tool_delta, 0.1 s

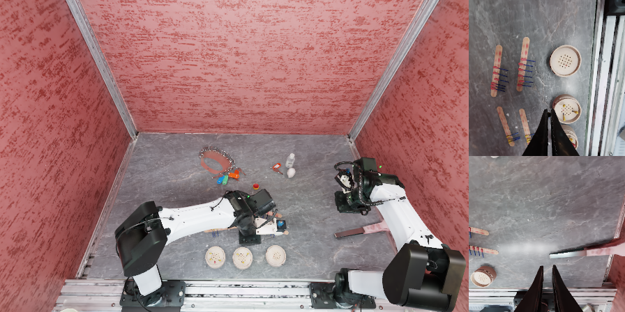R 394 746 377, 0 98 21, 100 0 -1, 13. L 81 784 283, 29 96 0, -1 1 -100, 4. Camera 882, 1 77 63, 100 -1 0

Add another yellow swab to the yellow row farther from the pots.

R500500500500500500501 L486471487513494470496
